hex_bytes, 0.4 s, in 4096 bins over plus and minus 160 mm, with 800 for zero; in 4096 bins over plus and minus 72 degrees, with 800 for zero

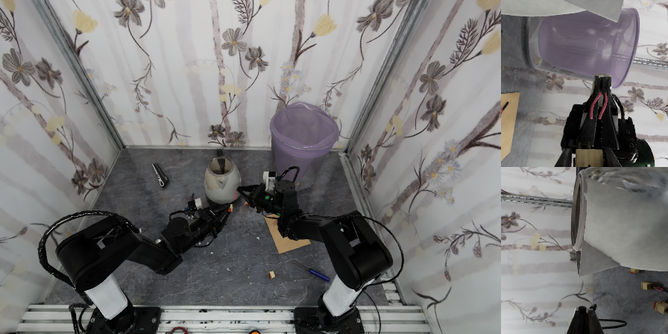R -19 684 484, -83 16 53, 20 98 0, 5. L -64 699 416, 73 1 69, -11 -99 12, 21. Camera 864, 2 76 65, 100 -2 0

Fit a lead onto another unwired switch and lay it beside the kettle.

8138057FE7FE80B7FFFFF800800800800800800FFF
